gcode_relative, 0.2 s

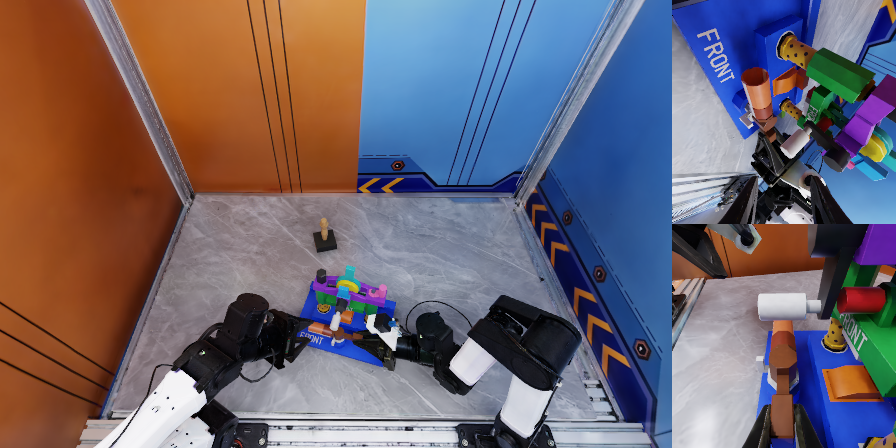R 204 1 64, 27 93 -26, 96 -28 1, 14. L 186 123 148, 46 -66 -60, 68 -18 71, 40. Camera -135 49 872, 66 1 -75, 1 -100 -1

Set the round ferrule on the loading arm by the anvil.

T1 G91 G1 X-1.3 Y-0.3 Z-0.4 A-0.4 B0.3 C-0.6 S33.4
T2 G91 G1 X0.0 Y0.0 Z0.0 A0.0 B0.0 C0.0 S40.2
